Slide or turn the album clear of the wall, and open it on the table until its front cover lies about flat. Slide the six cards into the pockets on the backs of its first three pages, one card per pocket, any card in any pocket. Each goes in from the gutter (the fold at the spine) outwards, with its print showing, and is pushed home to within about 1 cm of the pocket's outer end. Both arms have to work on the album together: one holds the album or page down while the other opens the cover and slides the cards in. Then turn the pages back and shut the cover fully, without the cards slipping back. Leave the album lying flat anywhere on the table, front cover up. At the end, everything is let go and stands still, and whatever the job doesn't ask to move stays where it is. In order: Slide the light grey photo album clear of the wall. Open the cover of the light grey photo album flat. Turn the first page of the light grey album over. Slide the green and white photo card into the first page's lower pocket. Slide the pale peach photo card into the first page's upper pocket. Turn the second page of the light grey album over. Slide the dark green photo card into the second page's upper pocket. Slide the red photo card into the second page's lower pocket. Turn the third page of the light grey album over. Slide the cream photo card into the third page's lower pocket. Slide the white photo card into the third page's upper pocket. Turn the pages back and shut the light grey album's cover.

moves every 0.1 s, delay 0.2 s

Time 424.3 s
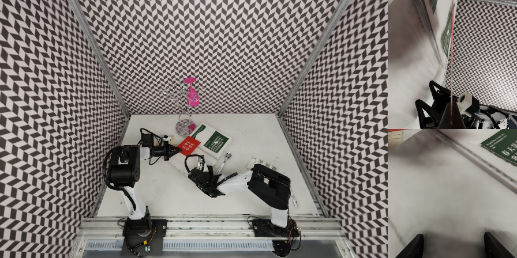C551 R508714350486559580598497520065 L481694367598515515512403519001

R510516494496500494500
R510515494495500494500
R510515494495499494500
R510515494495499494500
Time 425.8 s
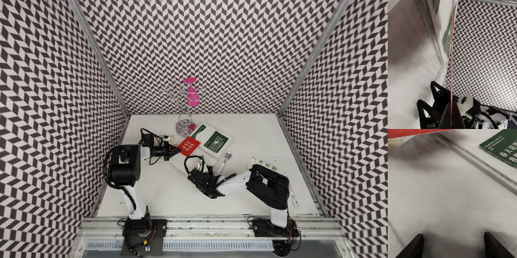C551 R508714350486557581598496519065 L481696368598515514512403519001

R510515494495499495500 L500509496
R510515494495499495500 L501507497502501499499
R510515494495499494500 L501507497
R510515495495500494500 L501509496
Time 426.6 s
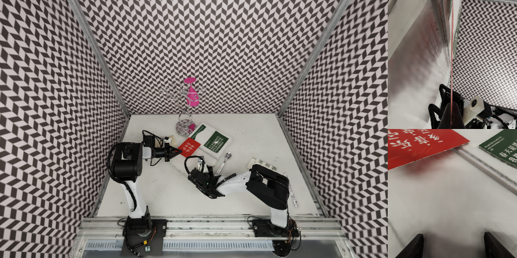C551 R508714350486557581598496520065 L481702369598515514513402516001

R510515494494499494500 L501505493
R510514495495500494500 L501505493497501499499
R510514495495500494500 L501504493497501499499
R510515495495500494500 L501504493497501499499
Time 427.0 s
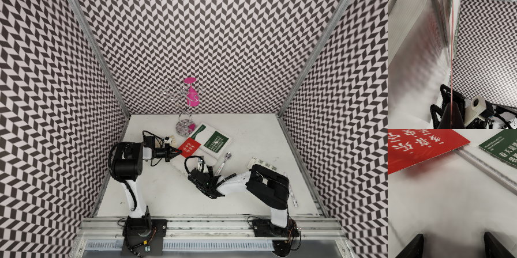C551 R508714350486557581598496519065 L481702369598514513512402514001

R510515495494499494500 L500504494
R510515494494499494500 L500504495
R510515494494499494500 L500504496
R510514495495500494500 L500503498
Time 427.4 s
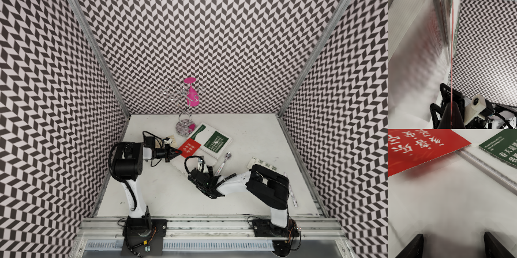C551 R508714350486557581598496519065 L481703368598513512511402515001

R510514495495500494500 L500503499
R510515495495500494500 L500503500
R510515495495500494500 L500503500
R510515494494499494500 L500503500
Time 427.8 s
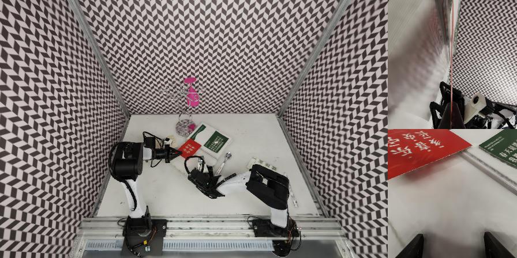C551 R508714350486557581598496519065 L481703367599512511510402515001

R510515494494499494500 L500503500
R510515494494499494500 L500503500
R510515495495500494500 L500502501
R510514495495500494500 L499502501
R510514495495500494500 L499502501
R510515494494499494500 L500502501
R510515494494499494500 L500502503
R510515494494499494500 L500502505
R510515495495500494500 L501502508
R510514495495500494500 L502502511500500500499
R510514495495500494500 L502501511
R510515494494499494500 L503501511
R510515494494499494500 L504500512500499500500
R510515494494499494500 L503500511
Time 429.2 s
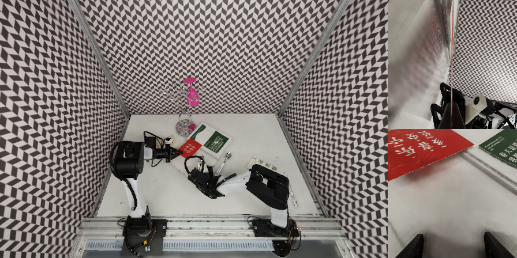C551 R508714350486557581598496519065 L482703368599511510509401514001

R510515495495500494500 L502500509
R510514495495500494500 L500499507
R510514495495500494500 L500499506
R510515494494499494500 L499500506
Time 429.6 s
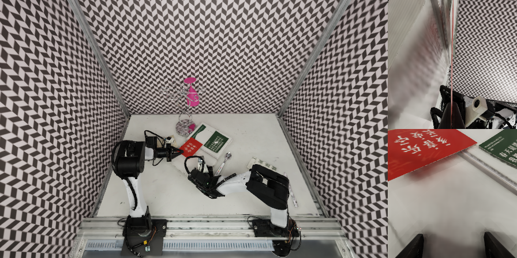C551 R508714350486557581598496519065 L483703369599510510509401513001

R510515494494499494500 L499500505
R510515494494499494500 L499500505
R510514495495500494500 L499500504
R510514495495500494500 L499500504
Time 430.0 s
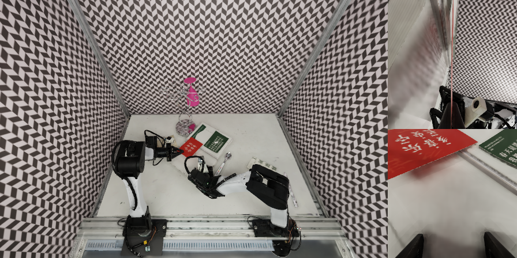C551 R508714350486557581598496519065 L483703370599510510509401514001

R510514495495500494500 L499500503
R510515495494500494500 L499500503
R510515494494499494500
R510515494494499494500
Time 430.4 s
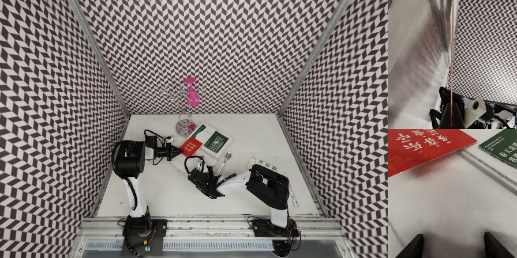C551 R508714350486557581598496519065 L483703371599511511509401514001

R510515495495500494500
R510515495495500494500
R510515495495500494500 L501501501
R510515494494499494500 L502501503501500500499
R509515494494499494500 L503500505
R510515494494499494500 L504499506501499499499
R510514495495500494500 L505498506502500499500
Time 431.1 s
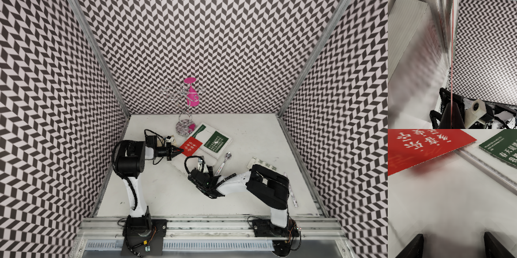C551 R508714350486557581598496519065 L483703371599511511509401514001

R510514495495500494500 L505497506
R510514495495500494500 L505497504503500498499
R510515494494499494500 L506496504503500498499
R510515494494499494500 L506496503503501498499
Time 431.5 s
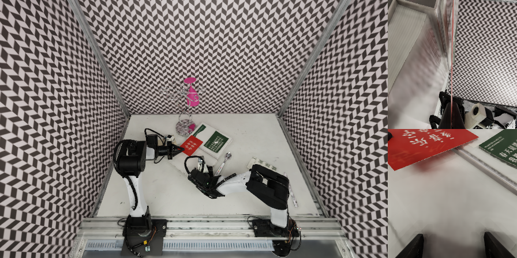C551 R508714350486557581598496519065 L484703374599511512509401513001

R510515494494499494500 L505495502502501499499
R509514495495500495500 L505495501
R509514495495499495500 L504495502
R508514495495499495500 L504495501
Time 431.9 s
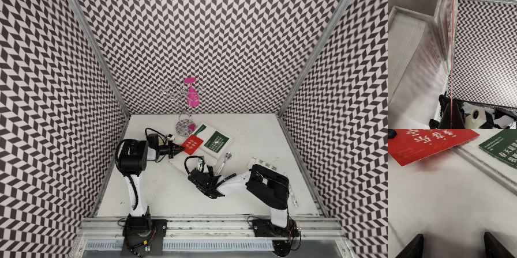C551 R509714350487557581598495519065 L485704375599510513508401513001

R507514494494499495500 L503495501
R507514494494499496500 L503495501
R507513494494499496500 L502495501
R507513494494499496500 L502495501
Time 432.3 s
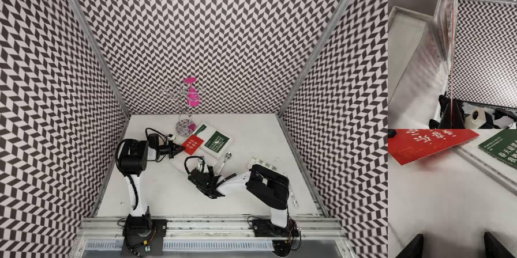C551 R509714350488556582598494519065 L486704375599510513508401513001

R507513494494499496500 L502495501
R506513494494499496500 L502495501
R506513494494499496500 L501495500
R505513494494499496500 L501495500
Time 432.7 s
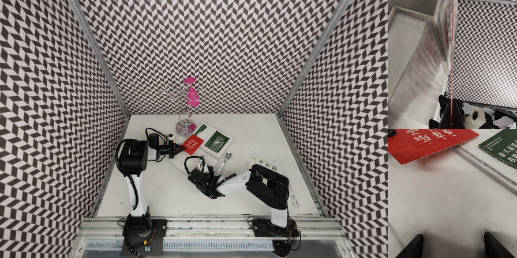C551 R510714350488556582598494518065 L486704375599510513508401513001

R505513494494498497500 L500496500
R505513494494498497500 L500496500
R504513494494498497500 L500496500
R504513494494498497500 L500497501
R504513494494498497500 L500497501
R504513494494498497500 L500497501
R504513494494498497500 L499497501
R504513494494498497500 L499497501
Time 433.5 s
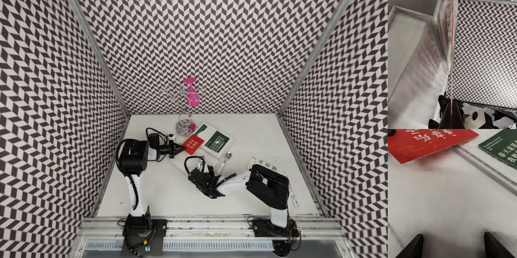C551 R510714350489556582598493518065 L486703376599510513508401513001

R504513494494498497500 L500497500
R504513494494498497500 L500497500
R504513494494498497500 L499497500
R504513494494498497500 L500497500
R504513494494498497500 L500497500
R504513494494498497500 L500499500502501501527
R504513494494498497500 L499501500501501503527
R504513494494498497500 L500504499501501505537
R504513494494498497500 L500510493498501507520
R504513494494498497500 L500510490497500506511
R504513494494498497500 L500507489498501504500
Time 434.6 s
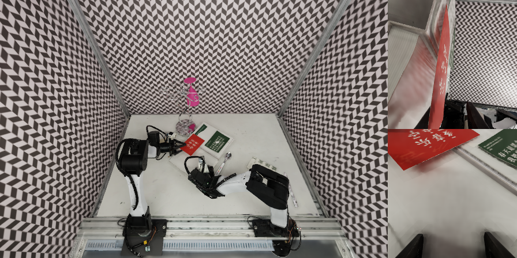C551 R510714350489556582598493518065 L486703378598512513511401510040

R504513494494498497500 L500504489
R504513494494498497500 L500501491
R504513494494498497500 L500499492
R504513494494498497500 L501498493
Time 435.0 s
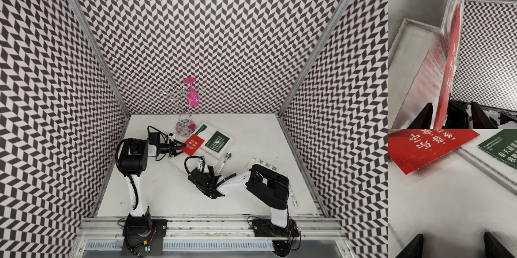C551 R510714350489556582598493518065 L486705378598516513514402512045

R504513494494498497500 L500498494
R504513494494498497500 L501499495
R504513494494498497500 L501502495
R504513494494498497500 L501503496
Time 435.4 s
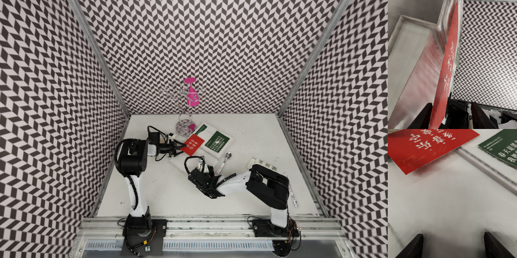C551 R510714350489556582598493518065 L486704377598516512515402511045

R504513494494498497500 L500503496
R504513494494498497500 L501502498
R504513494494498497500 L501501499
R504513494494498497500
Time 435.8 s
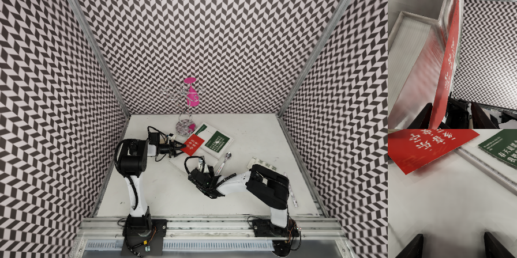C551 R510714350489556582598493518065 L486705376598517512515402512045

R504513494494498497500
R504513494494498497500
R504513494494498497500
R504513494494498497500 L492500500499498500500
R504513494494498497500 L486500499499496501500
R504513494494498497500 L478500498499494502500
R504513494494498497500 L471499498500492503500
R504513494494498497500 L467498499500491504500
R504513494494498497500 L467499497500491504500
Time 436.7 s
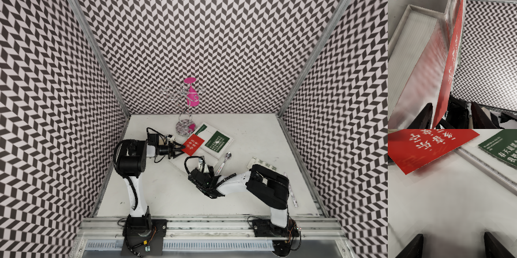C551 R510714350489556582598493518065 L484705375597517514515402514045

R504513494494498497500 L473495494499491505500
R504513494494498497500 L478491492498490506500
R504513494494498497500 L484487491504494510500
R504513494494498497500 L488484492511497514500
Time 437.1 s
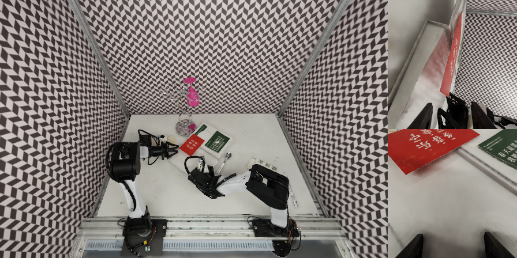C551 R510714350489556582598493518065 L474703374595521524518403515045

R504513494494498497500 L490488492515499517500
R504513494494498497500 L491492489516500518500
R504513494494498497500 L492497487516500519491
R504513494494498497500 L493500485517501519491
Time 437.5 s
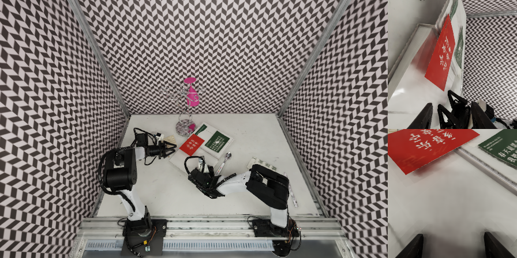C551 R510714350489556582598493518065 L472696371591529530529404503045

R504513494494498497500 L494502486517501520487
R504513494494498497500 L496502486518502520492
R504513494494498497500 L497504487519502520489
R504513494494498497500 L498505487519502520492
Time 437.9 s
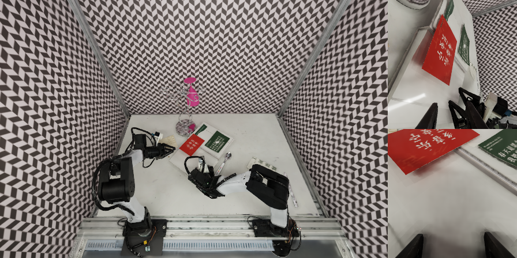C551 R510714350489556582598493518065 L470694367585539536546412486032

R504513494494498497500 L499506488519502520488
R504513494494498497500 L498505491521502521492
R504513494494498497500 L498504493522502521490
R504513494494498497500 L497505495523501521493
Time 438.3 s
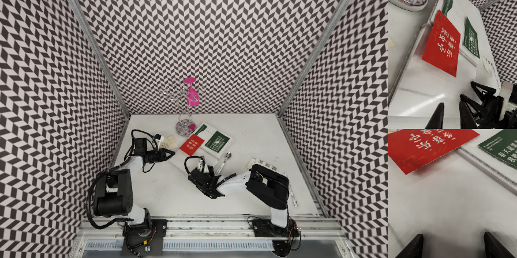C551 R510714350489556582598493518065 L471694360578547541560425471018

R504513494494498497500 L497506497523501521492
R504513494494498497500 L497506498523501521500
R504513494494498497500 L497505501524501521494
R504513494494498497500 L496504502524501521500
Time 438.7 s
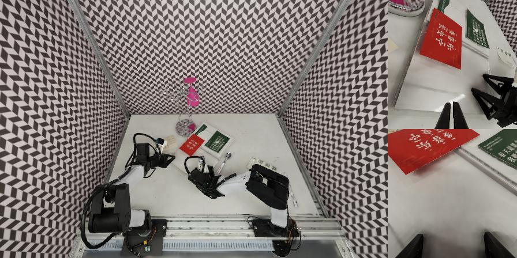C551 R510714350489556582598493518065 L472696355570552548571445456003

R504513494494498497500 L496504504524501520500
R504513494494498497500 L496503506524500520500
R504513494494498497500 L495502508525500520500
R504513494494498497500 L495501509525500521500
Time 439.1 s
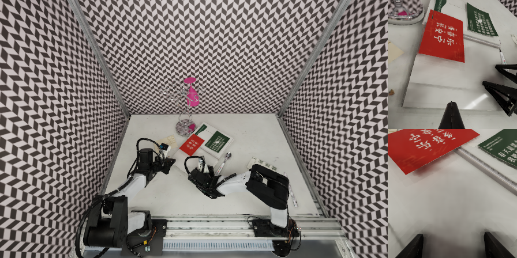C551 R510714350489556582598493518065 L473699352562554556577468445000

R504513494494498497500 L497503516519500516500
R504513494494498497500 L501506522512499512500
R504513494494498497500 L504510527506498508500
R504513494494498497500 L507512527503498506500
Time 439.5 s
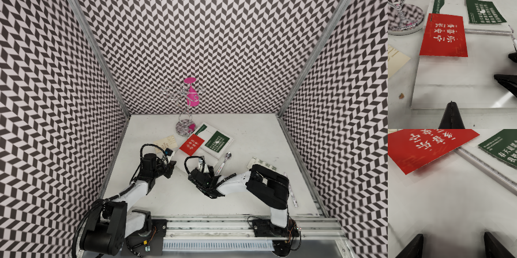C551 R510714350489556582598493518065 L473702352555553564579491439000

R504513494494498497500 L509506530503498505500
R504513494494498497500 L510502532504498504500
R504513494494498497500 L510501532503498504500
R504513494494498497500 L509503529501498504500
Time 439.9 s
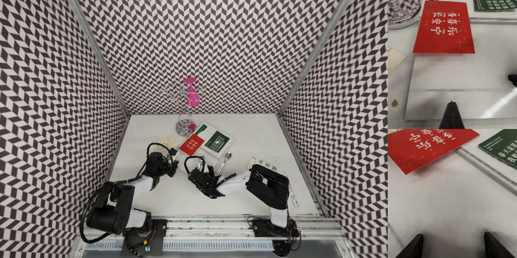C551 R510714350489556582598493518065 L476709356552559562579495439000

R504513494494498497500 L506501524501498503500
R504513494494498497500 L505500520501498502500
R504513494494498497500 L504502517500498502500
R504513494494498497500 L505503516499498502500
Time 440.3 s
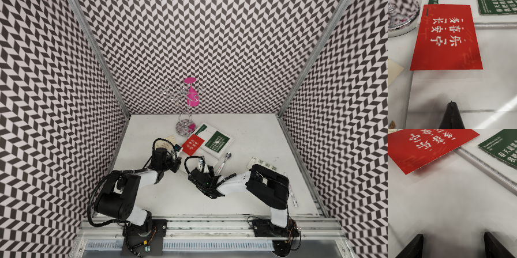C551 R510714350489556582598493518065 L479710362550560562579498439000

R504513494494498497500 L504503515499498502500
R504513494494498497500 L504503514499498502500
R504513494494498497500 L504504513498498501500
R504513494494498497500 L504505513498498501500
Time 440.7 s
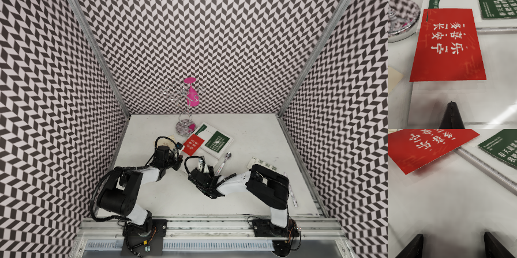C551 R510714350489556582598493518065 L481710365549561562579499439000

R504513494494498497500 L502504511498497501500
R504513494494498497500 L500504508499497501500
R504513494494498497500 L499504507
R504513494494498497500 L499504507
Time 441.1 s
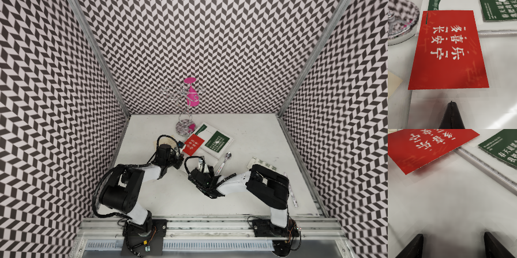C551 R510714350489556582598493518065 L482710367549561562579500439000

R504513494494498497500 L499503506
R504513494494498497500 L500502506
R504513494494498497500 L500500505
R504513494494498497500 L500499503
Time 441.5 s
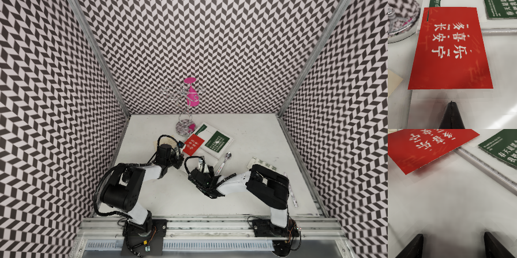C551 R510714350489556582598493518065 L482711367547562562580500440000

R504513494494498497500
R504513494494498497500
R504513494494498497500
R504513494494498497500
R504513494494498497500
R504513494494498497500 L504499502
R504513494494498497500 L506499503
R504513494494498497500 L508500505
R504513494494498497500 L506501506
